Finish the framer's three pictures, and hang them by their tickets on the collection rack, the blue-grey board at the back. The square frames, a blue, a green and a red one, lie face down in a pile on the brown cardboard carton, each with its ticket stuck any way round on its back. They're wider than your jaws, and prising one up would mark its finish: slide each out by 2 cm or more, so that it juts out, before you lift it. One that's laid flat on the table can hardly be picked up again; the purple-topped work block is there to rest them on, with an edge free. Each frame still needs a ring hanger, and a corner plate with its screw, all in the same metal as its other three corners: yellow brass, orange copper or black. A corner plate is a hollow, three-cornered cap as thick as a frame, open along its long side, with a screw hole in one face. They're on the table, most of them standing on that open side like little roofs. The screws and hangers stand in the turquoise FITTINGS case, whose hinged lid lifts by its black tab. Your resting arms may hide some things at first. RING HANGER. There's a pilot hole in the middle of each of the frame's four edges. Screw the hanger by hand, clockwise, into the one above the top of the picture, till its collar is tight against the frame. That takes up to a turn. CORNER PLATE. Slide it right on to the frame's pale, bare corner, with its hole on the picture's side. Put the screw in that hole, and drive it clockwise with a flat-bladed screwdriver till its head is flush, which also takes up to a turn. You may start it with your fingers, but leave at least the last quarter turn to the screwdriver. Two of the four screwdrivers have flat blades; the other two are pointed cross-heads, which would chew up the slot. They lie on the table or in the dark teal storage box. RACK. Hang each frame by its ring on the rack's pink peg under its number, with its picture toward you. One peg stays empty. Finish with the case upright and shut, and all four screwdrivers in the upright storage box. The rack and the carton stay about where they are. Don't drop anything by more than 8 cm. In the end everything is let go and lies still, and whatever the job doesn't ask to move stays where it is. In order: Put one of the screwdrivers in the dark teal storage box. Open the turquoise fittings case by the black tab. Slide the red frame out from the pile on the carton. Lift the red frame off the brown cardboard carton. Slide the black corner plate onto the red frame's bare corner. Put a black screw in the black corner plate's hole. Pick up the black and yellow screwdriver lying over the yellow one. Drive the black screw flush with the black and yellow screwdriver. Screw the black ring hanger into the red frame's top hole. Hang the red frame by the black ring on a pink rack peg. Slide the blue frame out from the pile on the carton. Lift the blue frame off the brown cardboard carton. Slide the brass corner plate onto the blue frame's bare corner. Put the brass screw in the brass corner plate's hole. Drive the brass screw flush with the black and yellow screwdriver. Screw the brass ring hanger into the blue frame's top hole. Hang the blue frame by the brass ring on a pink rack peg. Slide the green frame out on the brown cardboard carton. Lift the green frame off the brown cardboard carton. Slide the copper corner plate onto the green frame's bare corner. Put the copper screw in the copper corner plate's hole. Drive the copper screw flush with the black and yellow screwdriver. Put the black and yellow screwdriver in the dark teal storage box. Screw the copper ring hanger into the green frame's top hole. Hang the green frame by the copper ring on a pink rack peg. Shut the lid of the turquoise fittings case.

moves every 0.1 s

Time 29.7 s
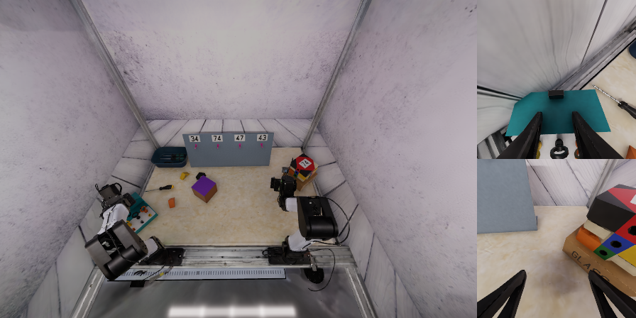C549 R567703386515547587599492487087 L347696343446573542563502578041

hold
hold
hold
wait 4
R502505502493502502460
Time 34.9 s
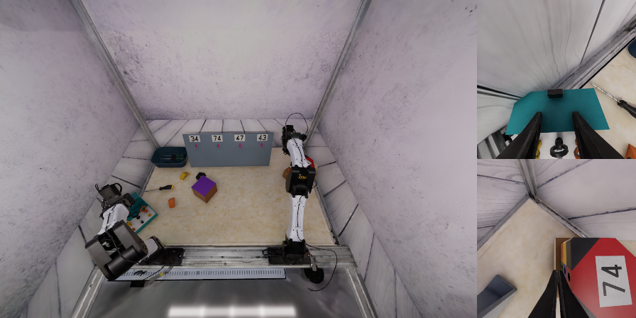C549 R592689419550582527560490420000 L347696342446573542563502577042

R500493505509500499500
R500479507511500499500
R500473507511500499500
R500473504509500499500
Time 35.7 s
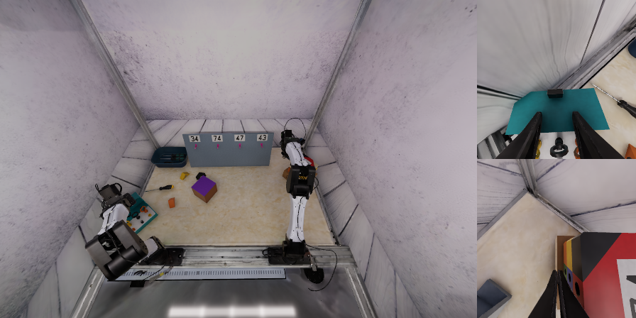C549 R592695419550582528560491420000 L347696342446573542563502577042

R499479500505500500500
R499476500506500500500
R500475500506500500500
R500475500506500500500
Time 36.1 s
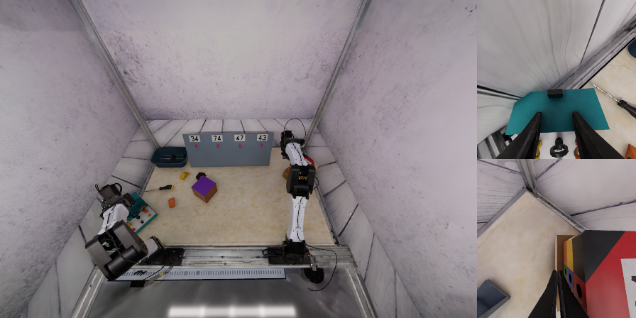C549 R592696419550582528560491420000 L347696342446573542563502577042

R499475500506500500500
R499475500505500500500
R499478500505500500500
R500485501503500500500
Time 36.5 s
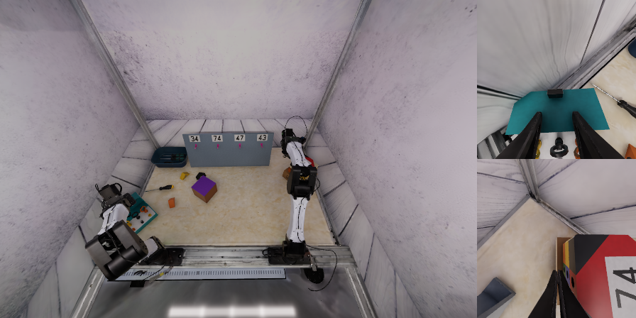C549 R592690419550580532560494420000 L347696342446573542563502577042

R500494501
hold
R500502501
R500503501
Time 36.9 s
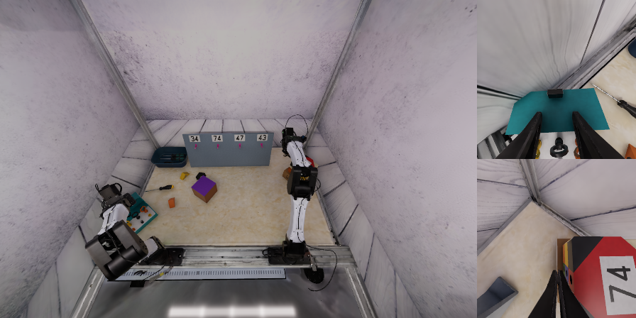C549 R592688419550580533560495420000 L347696342446573542563502577042

R500504500
R499505500
R499505500
R500505500
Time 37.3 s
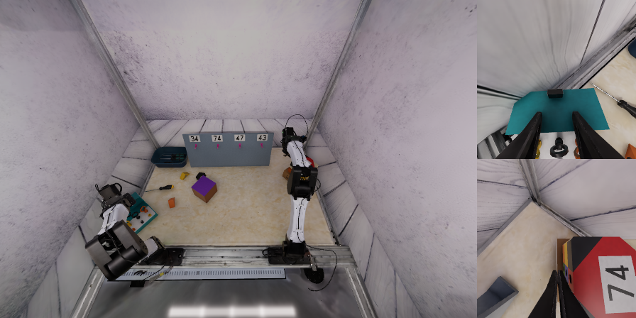C549 R592688419550580533560495420000 L347696342446573542563502577042

R500505500
R500506500
R499506500
R504505496
R508504491
R510504486500499500500
R514498483
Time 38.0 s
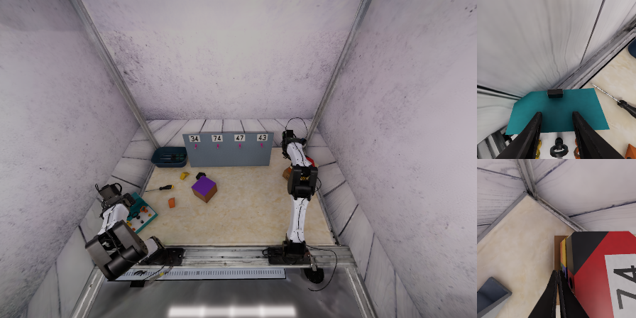C549 R593694416549582529560492420000 L347696342446573542563502577042

R516485483504499499500
R517475485506499499500
R518476483505500498500
R518481481504500498500
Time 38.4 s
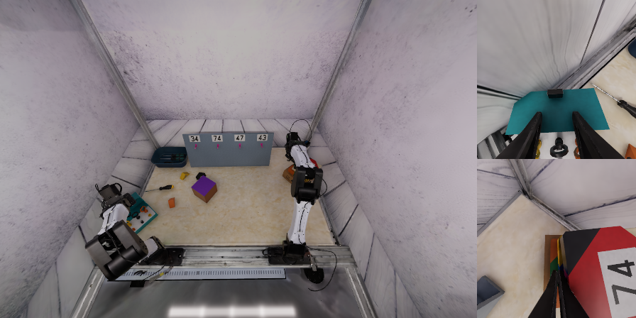C549 R597692412549582531560494420000 L347696342446573542563502577042

R514485485503500498500
R509487491
R504486497503499498500
R502487497
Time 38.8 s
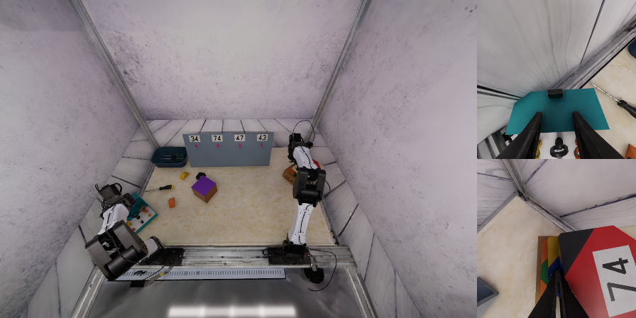C549 R599692409549582530559494420000 L347696342446573542563502577042

R502487497
R502487497
R502487498
R502490499
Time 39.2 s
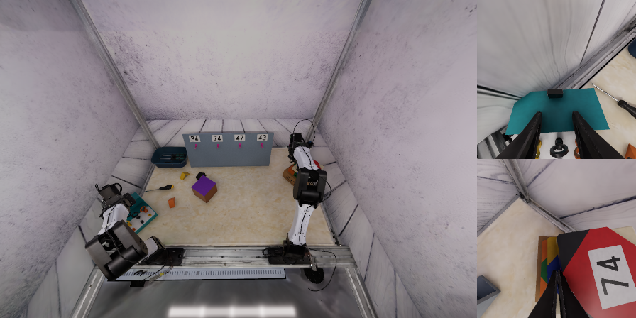C549 R599689409550581532560495420000 L347696342446573542563502577042

R502495500
R502501499
R501503499
R501503499
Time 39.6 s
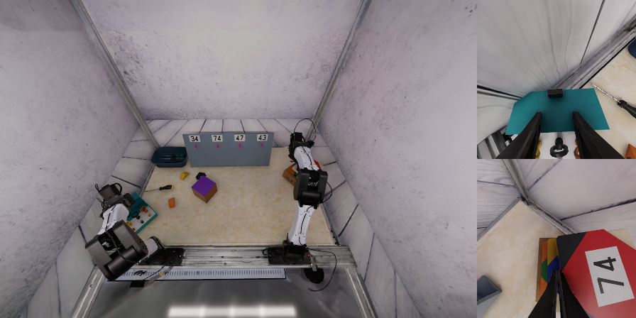C549 R599688409550580533560495420000 L347696342446573542563502577042

hold
hold
R505501494
R508501489
R508500490
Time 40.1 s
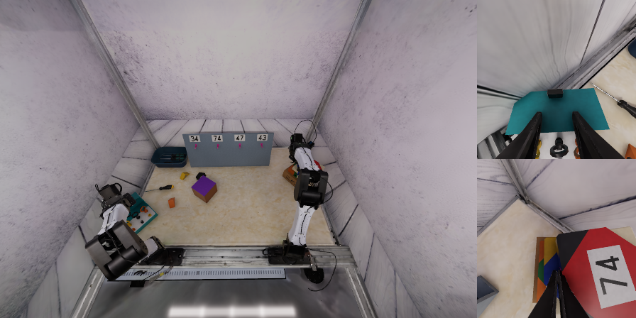C549 R600690407550580532560494420000 L347696342446573542563502577042

R506497494
R502495500
R499496501
R498497501
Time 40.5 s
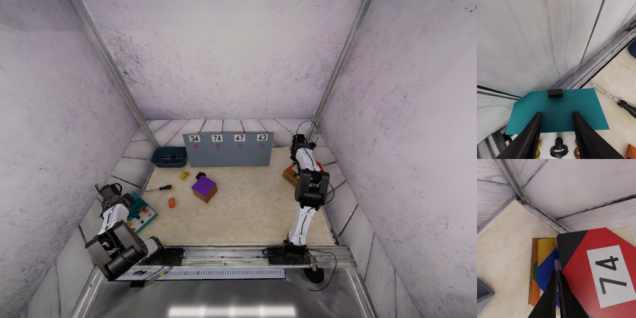C549 R602689406551580532560494420000 L347696342446573542563502577042

R498497501
R498497501
R499497500
R499498500
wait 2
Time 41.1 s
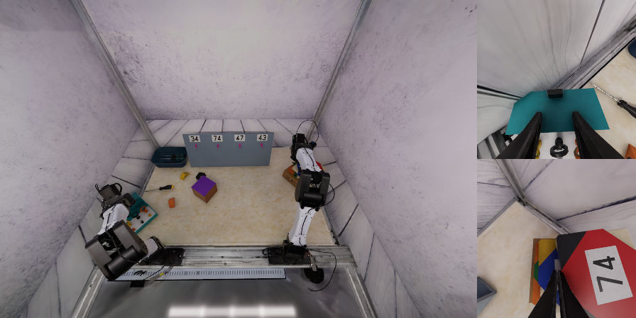C549 R602688406551580533560495420000 L347696342446573542563502577042

R499502501
R499502501
R499502501
R499502501
hold
R499501501
hold
R498493500499500501500
R498484500
R498475500498501501500
R498472500
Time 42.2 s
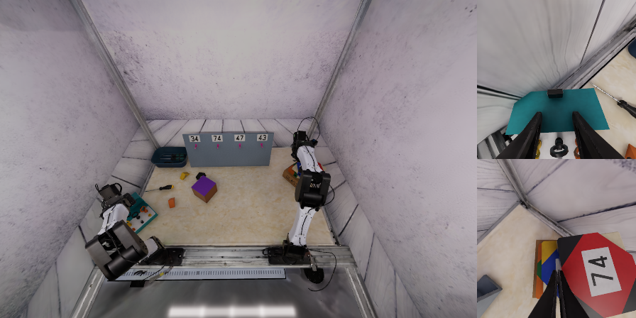C549 R602682407550579534560496420000 L347696342446573542563502577042

R497474503497499501500
R495481506497497501500
R498484517502490500500
R501487526507483499500
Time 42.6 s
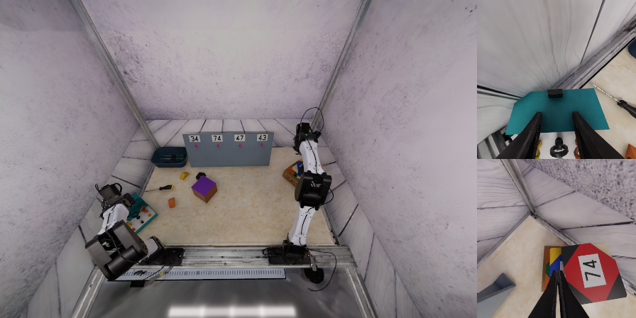C549 R601670410549577540564500423000 L347696342446573542563502577042

R506483529513474496500
R511471531520469493500
R519456517526465486500
R522439510532462481500
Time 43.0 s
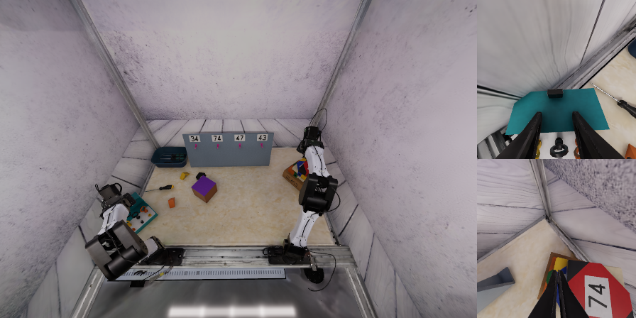C549 R606670413537570561582506443000 L347696342446573542563502577042

R520434495534461474500
R517434488535460468500
R510444478532462462500
R505452473530463458500
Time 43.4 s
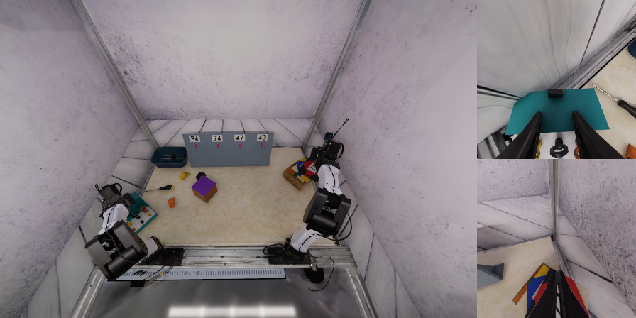C549 R615659403527543586596495472000 L347696342446573542563502577042

R499461468527465453500
R496466464526467450500
R492474462524470447500
R489480461522472445500
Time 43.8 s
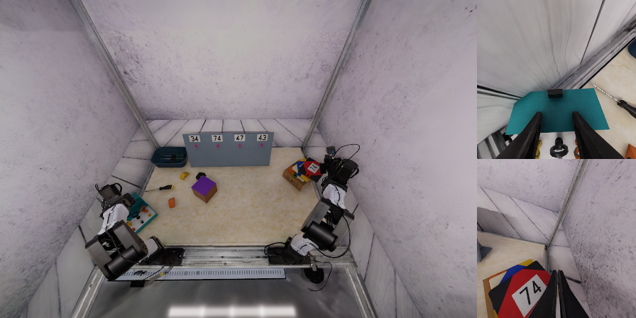C549 R618657389514517598591460494000 L347696342446573542563502577042

R488489463519475443540
R488495463517477442540
R492505466515480441540
R496518470513483440525
